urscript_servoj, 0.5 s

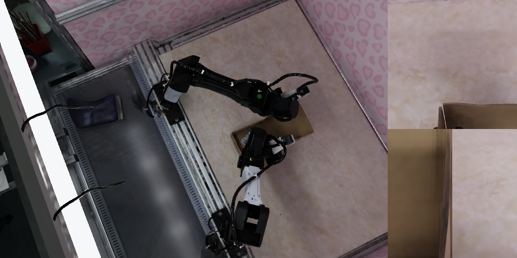R joints 52 93 50 -3 50 35, 334 -85 114, 87 -12 -48, -10 -99 7, 1. L joints -44 102 94 -43 -32 -31, 398 53 222, 74 3 -67, 1 -100 -5, 11. Camera -79 -133 1386, 9 20 -98, 91 -42 0
servoj([0.9052, 1.6309, 0.8679, -0.0562, 0.8722, 0.6119]) # right
rq_move(252) # right
servoj([-0.7623, 1.7813, 1.6365, -0.7557, -0.5595, -0.5338]) # left
rq_move(225) # left

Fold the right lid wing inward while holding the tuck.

servoj([0.9056, 1.6282, 0.8702, -0.0588, 0.8677, 0.6168]) # right
rq_move(200) # right
servoj([-0.7812, 1.7636, 1.6709, -0.8283, -0.5676, -0.5686]) # left
rq_move(148) # left
